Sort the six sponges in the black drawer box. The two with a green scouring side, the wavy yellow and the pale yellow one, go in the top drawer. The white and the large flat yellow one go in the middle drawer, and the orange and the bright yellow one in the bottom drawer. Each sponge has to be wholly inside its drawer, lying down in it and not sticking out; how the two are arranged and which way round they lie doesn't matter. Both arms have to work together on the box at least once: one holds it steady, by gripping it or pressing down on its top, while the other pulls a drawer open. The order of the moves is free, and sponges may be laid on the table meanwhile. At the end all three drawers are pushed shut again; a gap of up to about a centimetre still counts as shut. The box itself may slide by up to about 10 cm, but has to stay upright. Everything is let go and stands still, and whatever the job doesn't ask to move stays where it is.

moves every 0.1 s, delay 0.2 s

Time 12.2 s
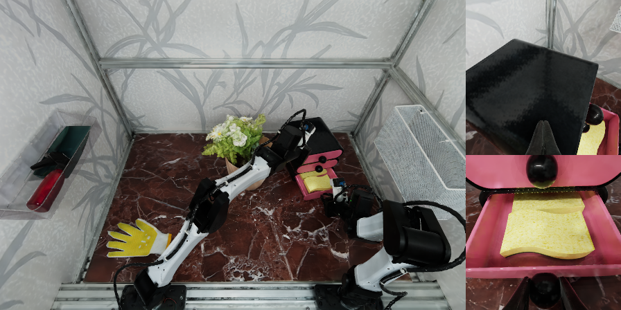C550 R593714375481554582598502521030 L571676407567542561568500426000

R505502476490498496500 L499515499497500503500
R504502479491498496500 L499515499497500503500
R503502484493498497500 L499515499497500503500
R503502486495498497500 L499515499497500503500
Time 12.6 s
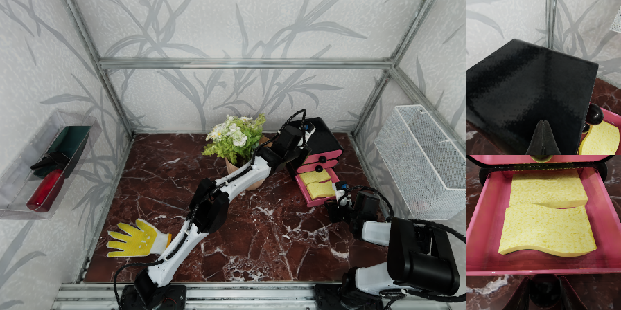C550 R595714367482565574598502521030 L571676407567542561568500426000

R503502486495498497500 L499515499497500503500
R503502485496498497500 L499515499497500503500
R503502484496498498500 L499515499497500503500
R503502484496498498500 L499515499497500503500
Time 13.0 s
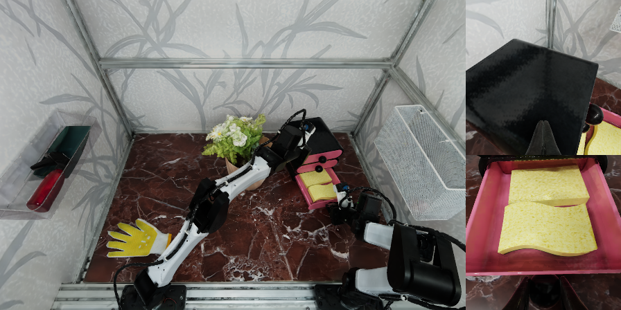C550 R595714364483567572598502521030 L571676407567542561568500426000

R502502487496498498500 L499515499497500503500
R501502490497498498500 L499515499497500503500
R501502492498498498500 L499515499497500503500
R501502493498498498500 L499515499497500503500
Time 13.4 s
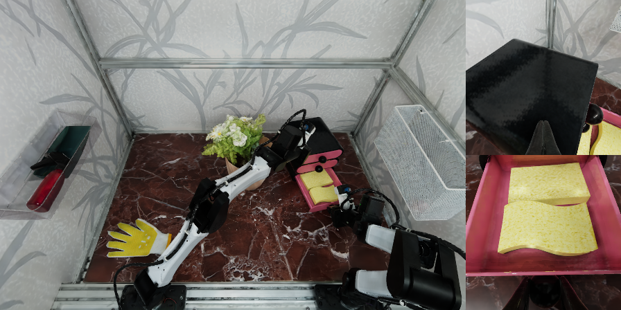C550 R596714362483569571598502521030 L571676407567542561568500426000

R501502493498498498500 L499515499497500503500
R501502493498498498500 L499515499498500503500
R500502494498498498500 L499515499498500503500
R500502496 L499515499498500503500
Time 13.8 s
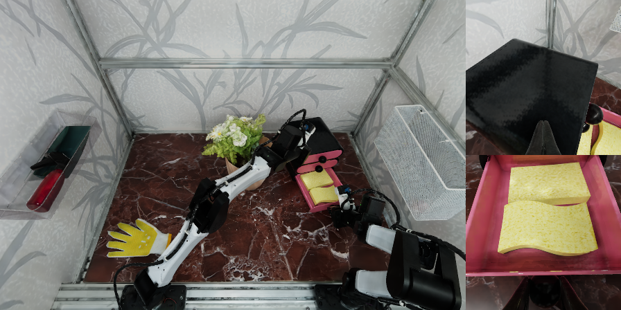C550 R596714361483569570598502522030 L571676407567542561568500426000

R499502497 L499515499497500503500
R499502498 L499515499497500503500
R499502498 L499515499498500503500
R499501498 L499515499498500503500
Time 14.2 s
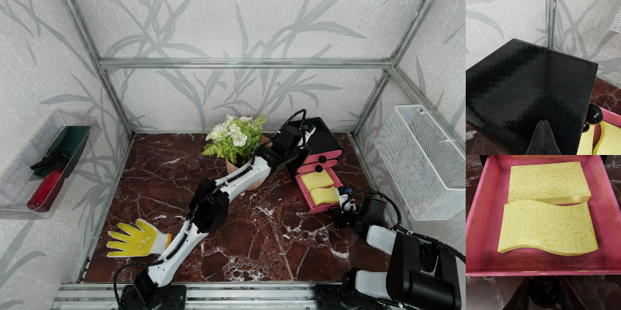C550 R596714360483570570597502522030 L571676407567542561568500426000

R499501498 L499515499498500503500
R499501498 L499515499498500503500
R500501499 L499515499498500503500
L499515500498500502500
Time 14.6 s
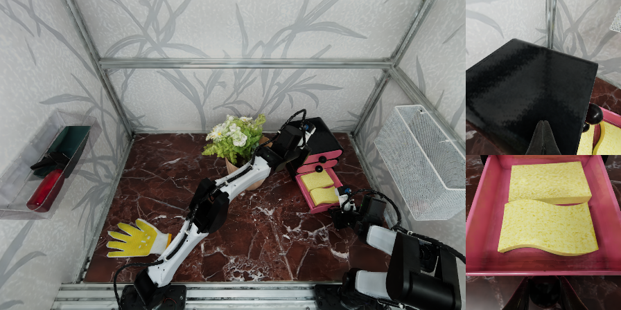C550 R596714360483570570597501523030 L571676407567542561568500426000

R501494494497506502540 L496501497498500502500
R502487490494511504540 L492486493498500502500
R503481492495514506525 L491480492498500502500
R502479499496518509500 L489467491
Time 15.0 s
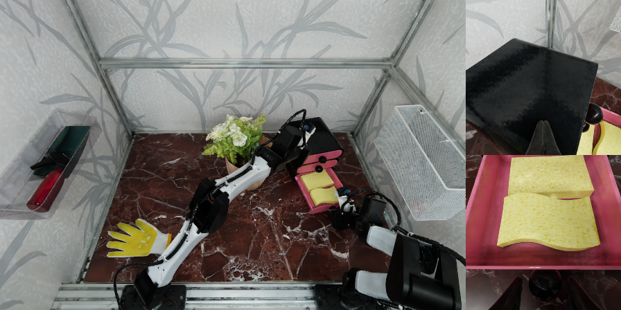C550 R597715358485572567597500523057 L570676406567543561568500426000

R503478505495521511500 L489452491
R503477510497521510500 L492444493504500496500
R504475513498522510500 L489433490506500493500
R504479514500518509500 L495428496510501489500
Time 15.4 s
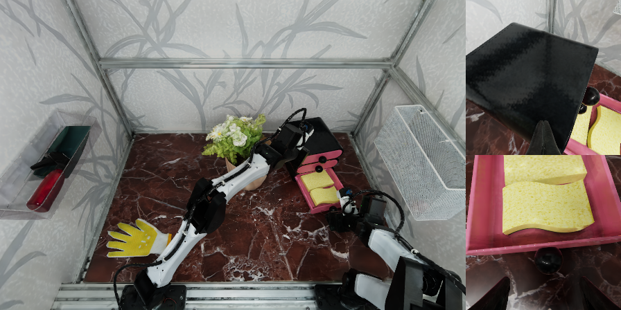C550 R596712353490578562599503512071 L566677402562554557568500427000

R504482514502515508500 L501423500513501486500
R504484514504511506500 L509412507517501481500
R502485515506509505500 L512408510518501479500
R502483518507507505500 L513406511519501478500
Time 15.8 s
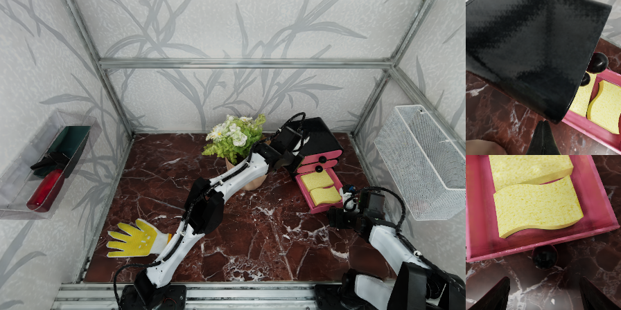C550 R597710353494582557600507501071 L560683397555566551568500427000

R502482519508507505500 L514405512520501478500
R502483518508506504500 L514408512519500478500
R501488514506505504500 L514418513518500480500
R499490509502508505500 L506425506516500483500
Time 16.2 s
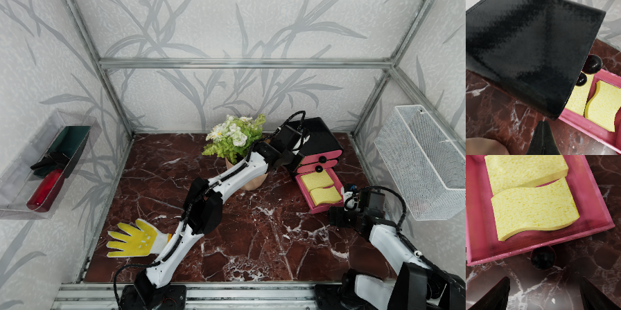C550 R597708354495581558600508497071 L560679397556565552568500426000

R498491506498510505500 L499442500512500487500
R499490505494514505500 L489459490508500491500
R501493501490518506500 L483470485505500494500
R503499496489516505500 L488482489504500495500
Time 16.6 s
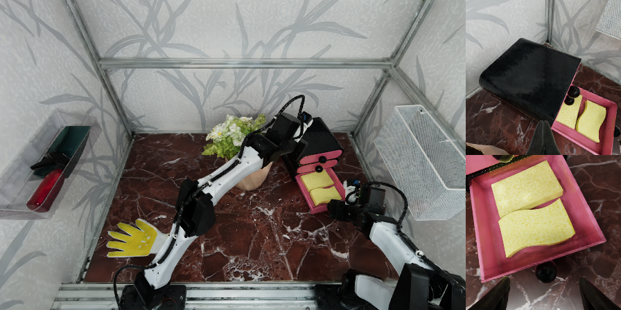C550 R597703358496578563599513491071 L559658396563552558568500426000

R503502494488517505500 L487484489505500495500
R503504493487518506500 L485487487505500495500
R502504494488516505500 L487493488504500496500
R502504495488517505500 L485488487505500495500
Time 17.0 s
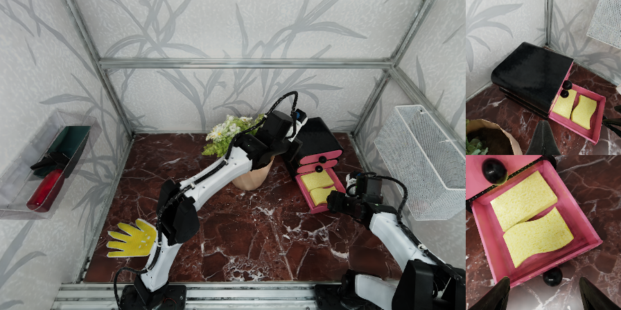C550 R596700361499581558595518476071 L551651389564551558567500426000

R502506495487518505500 L483486485505500494500
R502507495488516504500 L484492486505500495500
R503508496488517504500 L483493485505500495500
R503508495488518504500 L482494484505500494500
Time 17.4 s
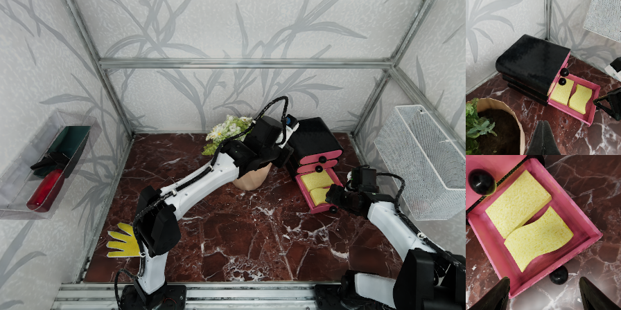C550 R596699363502585553590521463071 L544650382563552557567500426000

R503507496488517504500 L483499485504500495500
R503508497488517503500 L482499484504500495500
R503509497488517504500 L481498484505500495500
R502510496488516503500 L481501485504500495500
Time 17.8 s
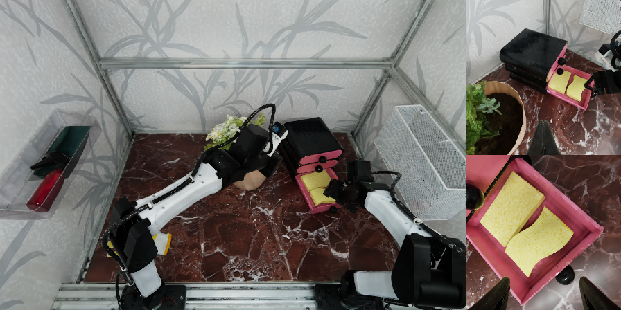C550 R595699365504589545581523446071 L534648372564551557567500426000

R502510496487516503500 L478502485504500495500
R502510496487517503500 L477502486505499495500
R502510496487516503500 L476505488504499496500
R502511495487516503500 L474506490504499496500
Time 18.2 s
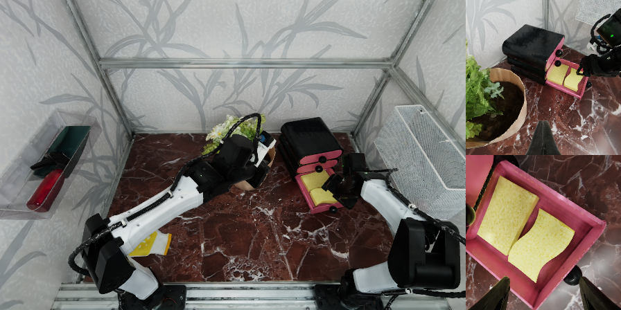C550 R595699368505593537570523433071 L524648363565551557567499425000

R502511494487516503500 L473508493504499496500
R502511494487516503500 L472511493504500497500
R502511494487516503500 L471513495504496497500
R501511494486516504500 L470513497504493497500
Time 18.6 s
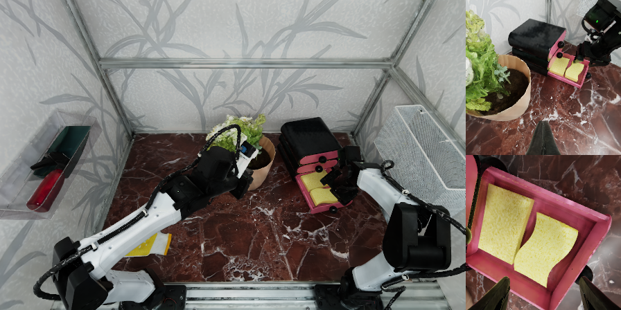C550 R595701372505595529558521421071 L512650356564549558568499426000

R500511494486516504500 L469515499504490497500
R499511494486515504500 L466516504504487498500
R499511492486515505500 L464518508504485498500
R498511492486515505500 L463519510503484498500
